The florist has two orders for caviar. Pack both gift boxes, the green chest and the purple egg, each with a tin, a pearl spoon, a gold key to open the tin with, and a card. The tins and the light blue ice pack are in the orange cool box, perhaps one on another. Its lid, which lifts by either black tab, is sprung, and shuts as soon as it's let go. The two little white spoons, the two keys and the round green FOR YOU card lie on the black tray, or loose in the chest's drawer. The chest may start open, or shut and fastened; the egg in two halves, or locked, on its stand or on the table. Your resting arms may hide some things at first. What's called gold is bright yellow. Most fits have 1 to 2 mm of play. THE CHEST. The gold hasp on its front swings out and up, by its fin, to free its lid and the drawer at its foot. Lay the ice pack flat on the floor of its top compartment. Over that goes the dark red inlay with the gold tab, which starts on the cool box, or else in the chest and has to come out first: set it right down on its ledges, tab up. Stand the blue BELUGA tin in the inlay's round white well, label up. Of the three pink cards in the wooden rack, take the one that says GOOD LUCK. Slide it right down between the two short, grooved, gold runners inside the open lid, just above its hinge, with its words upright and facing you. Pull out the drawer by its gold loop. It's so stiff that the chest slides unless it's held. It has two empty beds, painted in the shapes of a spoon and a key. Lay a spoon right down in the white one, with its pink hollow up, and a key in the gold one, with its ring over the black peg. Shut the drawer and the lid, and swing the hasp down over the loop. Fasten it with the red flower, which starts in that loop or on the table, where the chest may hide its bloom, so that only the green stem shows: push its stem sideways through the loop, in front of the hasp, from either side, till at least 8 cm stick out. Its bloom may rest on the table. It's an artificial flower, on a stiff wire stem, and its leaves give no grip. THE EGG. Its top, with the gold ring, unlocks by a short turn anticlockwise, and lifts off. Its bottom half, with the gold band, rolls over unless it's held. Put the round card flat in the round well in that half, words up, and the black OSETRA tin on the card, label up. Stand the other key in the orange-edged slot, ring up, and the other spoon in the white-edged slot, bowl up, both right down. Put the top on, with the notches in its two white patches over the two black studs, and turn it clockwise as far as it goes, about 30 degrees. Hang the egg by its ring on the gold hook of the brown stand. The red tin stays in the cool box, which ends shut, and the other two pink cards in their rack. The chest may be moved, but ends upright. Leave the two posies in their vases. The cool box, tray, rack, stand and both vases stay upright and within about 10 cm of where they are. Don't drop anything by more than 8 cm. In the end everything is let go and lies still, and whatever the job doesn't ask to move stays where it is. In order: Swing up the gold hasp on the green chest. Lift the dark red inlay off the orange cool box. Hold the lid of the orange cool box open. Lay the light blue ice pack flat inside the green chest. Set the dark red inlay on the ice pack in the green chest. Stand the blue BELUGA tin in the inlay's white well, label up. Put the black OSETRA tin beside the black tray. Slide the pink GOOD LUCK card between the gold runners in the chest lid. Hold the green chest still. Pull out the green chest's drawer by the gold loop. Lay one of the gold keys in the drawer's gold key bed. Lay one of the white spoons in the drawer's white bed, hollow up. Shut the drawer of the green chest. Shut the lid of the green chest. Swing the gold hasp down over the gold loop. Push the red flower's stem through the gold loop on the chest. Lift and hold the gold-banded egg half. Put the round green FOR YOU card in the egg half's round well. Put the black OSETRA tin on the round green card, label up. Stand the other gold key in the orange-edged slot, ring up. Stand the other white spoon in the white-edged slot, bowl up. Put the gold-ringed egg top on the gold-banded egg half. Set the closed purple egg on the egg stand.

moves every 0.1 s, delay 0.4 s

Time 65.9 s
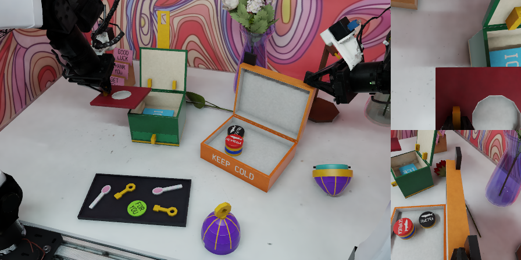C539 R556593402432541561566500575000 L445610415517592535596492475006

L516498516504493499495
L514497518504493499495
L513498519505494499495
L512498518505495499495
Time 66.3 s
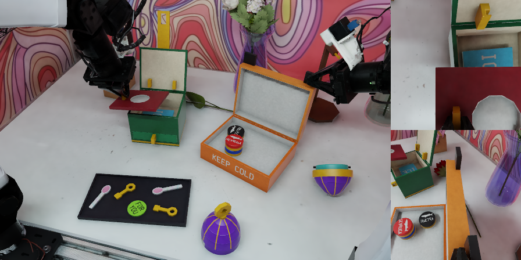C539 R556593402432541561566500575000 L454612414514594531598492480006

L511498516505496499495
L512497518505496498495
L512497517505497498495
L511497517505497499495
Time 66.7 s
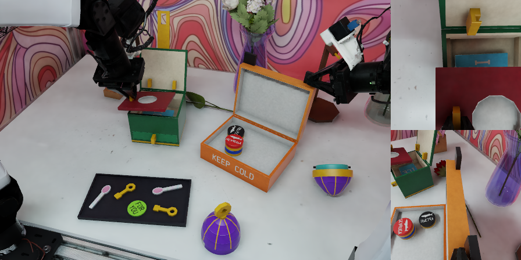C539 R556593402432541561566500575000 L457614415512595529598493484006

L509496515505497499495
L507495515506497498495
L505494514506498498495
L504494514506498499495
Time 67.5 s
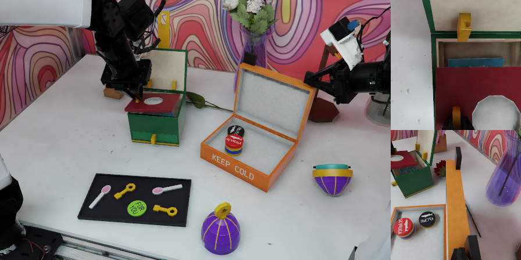C539 R556593402432541561566500575000 L460615416511595529599493485006

L503497507503499499495
L501499504
hold
hold
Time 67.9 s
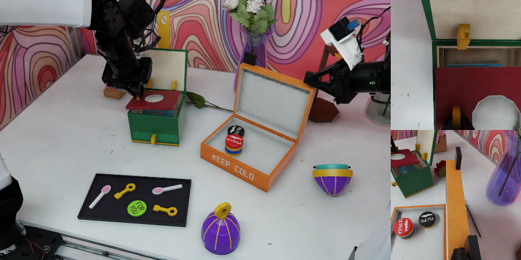C539 R556593402432541561566500575000 L461614419512594533599492486006

hold
hold
L500503501
L501507504
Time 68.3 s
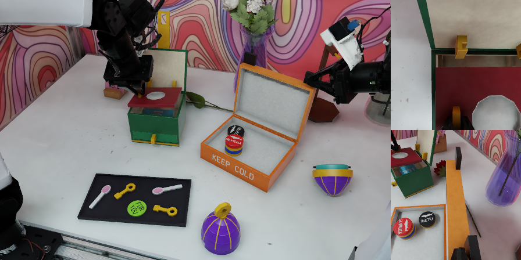C539 R556593402432541561566500575000 L461614420512593534599492487006

L502510505
L502512504
L498510507
L494508510
L495508508500501503495
L496508508501501506495
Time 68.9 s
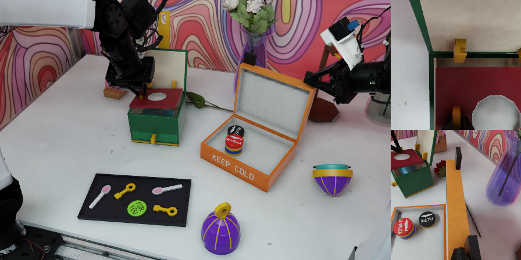C539 R556593402432541561566500575000 L462616421512593534599492487006

L500505506503501507495
L502503504505502507495
L500505503509501505495
L501507502512500503495
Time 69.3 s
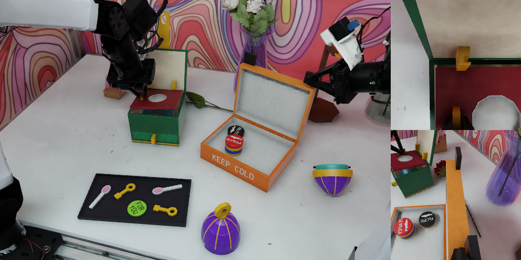C539 R556593402432541561566500575000 L461618423510594533599494487006

L499512501513500500495
L499509501513500499495
L500499502512500497495
L500497502509500498495
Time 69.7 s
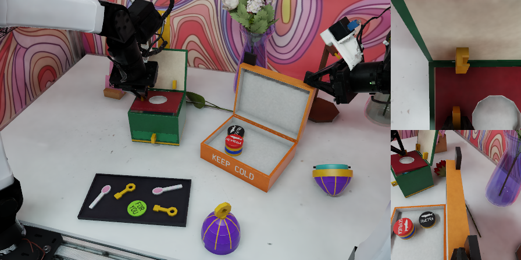C539 R556593402432541561566500575000 L461621423505593537599500486006

L500498501506500498495
L499500500504500498495
L499500500504500498495
L499501499503500499495
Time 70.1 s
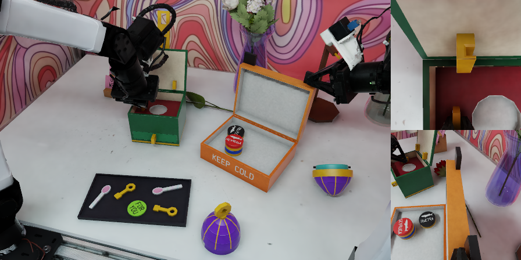C539 R556593402432541561566500575000 L461625423505590544599501485006

L498502499
L498503499
L498503499
L498503499
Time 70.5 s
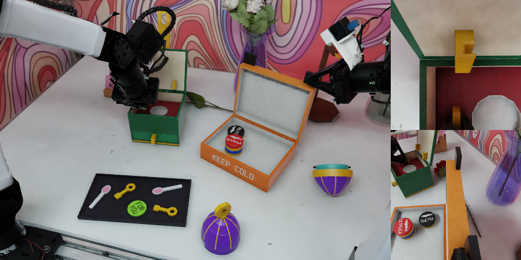C539 R556593402432541561566500575000 L461627423506589545599501485006

L498503498
L498503498
L498502498
L498502498
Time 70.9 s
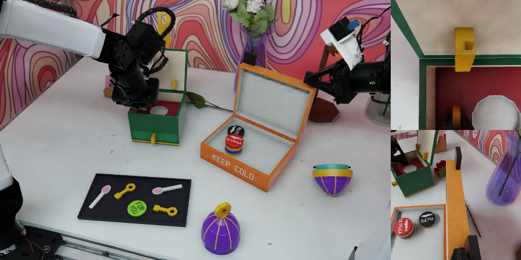C539 R556593402432541561566500575000 L462627423506588546599501485006

L498502499
L499502499
L500502498
L500502498
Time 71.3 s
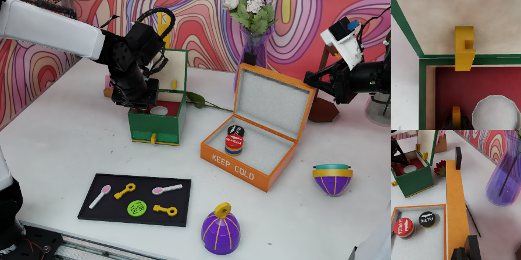C539 R556593402432541561566500575000 L461627423506588547599501485006

L499502498499500500514
L498502498499500501507
L497492491
L494481483
L492471478
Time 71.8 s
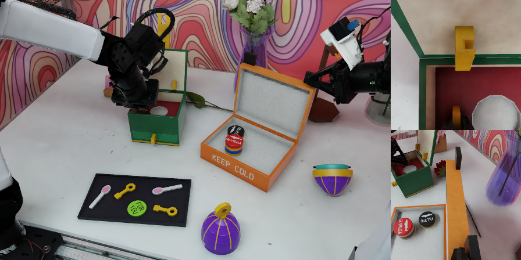C539 R556593402432541561566500575000 L462627423506588548599501485007

L493463474
L507468475497504502540
L522474477495507502540
L525482481495508502529
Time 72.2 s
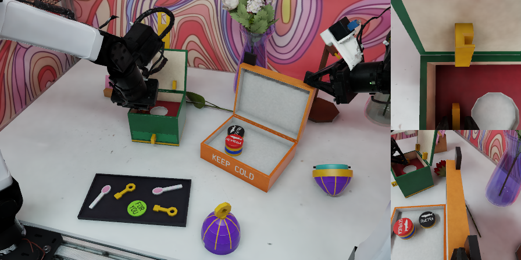C539 R556593402432541561566500575000 L461624420507588548599500485013

L528491479494509504509
L528501475492509505505
L533503472491510506500
L524502478493507504500
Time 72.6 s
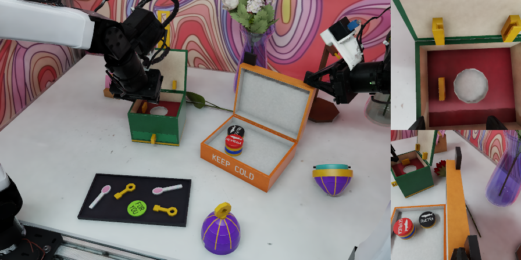C539 R556593402432541561566500575000 L469613414512587548597499478057

L524502479493507504500
L525503477493508504500
L533504474493509504500
L525504477493508503500
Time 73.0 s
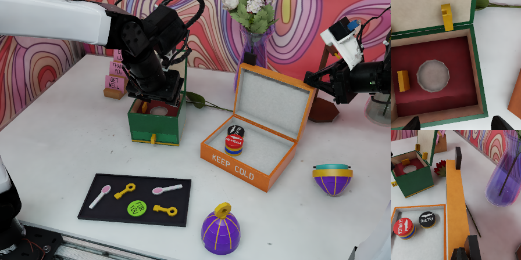C539 R556593402432541561566500575000 L479614408513589543595501468060

L525505477493508503500
L526506477493508504500
L533506475493510504500
L526506477494509504500
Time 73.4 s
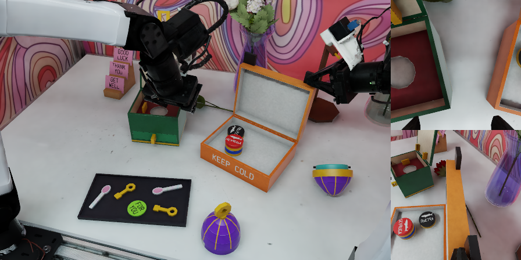C539 R556593402432541561566500575000 L489614402516591538591501459060

L522507477494508504500
L518506480494507504500
L520506482495507504500
L516506484495507504500
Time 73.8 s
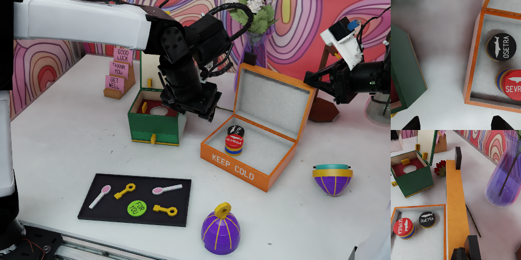C539 R556593402432541561566500575000 L499616397518592535588501452060

L513506484495506504500
L510504487495506504500
L509504488496506504500
L507504488496506504500
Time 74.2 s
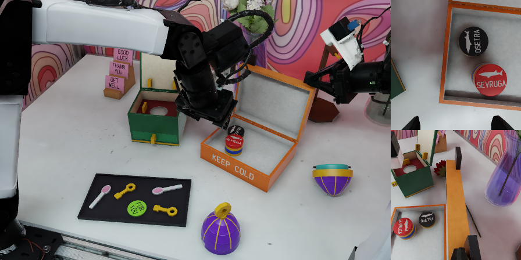C539 R556593402432541561566500575000 L505617393519593532585501447060

L506505488496505504500
L506505489496505504500
L506504490496505504500
L505504490497505504500
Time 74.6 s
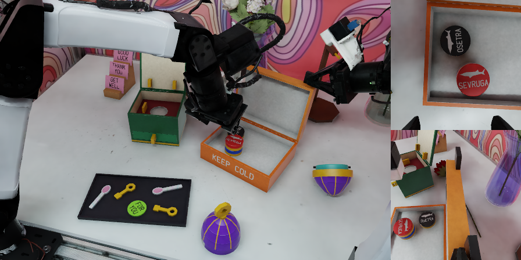C539 R556593402432541561566500575000 L509617391520593529583500444060

L502504491497504504500
L500504492497504504500
L499504494497503504500
L499503495497503503500
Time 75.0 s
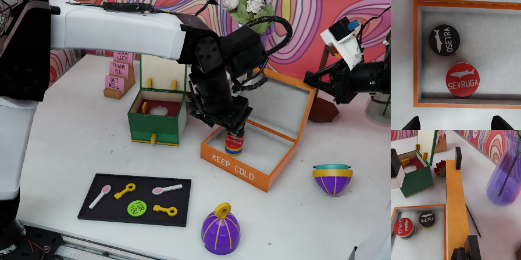C539 R556593402432541561566500575000 L512618389520594528581500442060

L499503495497503503500
L498503495497503503500
L498503496498502503500
L498502497498501502500
L499501498
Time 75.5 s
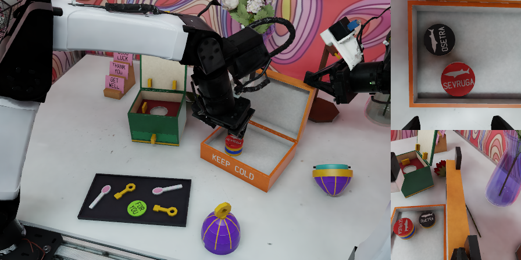C539 R556593402432541561566500575000 L512618388520594527580500441060

hold
hold
hold
hold
